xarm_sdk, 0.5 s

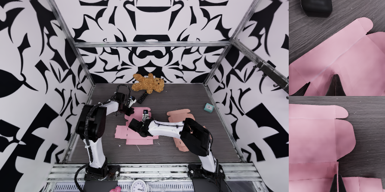R 294 42 36, 61 -11 -78, -8 -99 8, 1. L 404 150 22, 23 -52 -82, -60 -74 30, 0. Camera -48 65 802, 62 -1 -78, -1 -100 0
right.set_servo_cartesian([294.4, 41.6, 36.0, 173.9, -38.0, -0.6])
right.set_gripper_position(8)
left.set_servo_cartesian([403.8, 149.7, 21.7, 159.9, -28.7, -29.0])
left.set_gripper_position(0)

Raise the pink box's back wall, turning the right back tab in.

right.set_servo_cartesian([284.8, 42.7, 35.5, 173.8, -54.5, -0.8])
right.set_gripper_position(3)
left.set_servo_cartesian([404.1, 150.1, 21.1, 160.0, -28.7, -29.1])
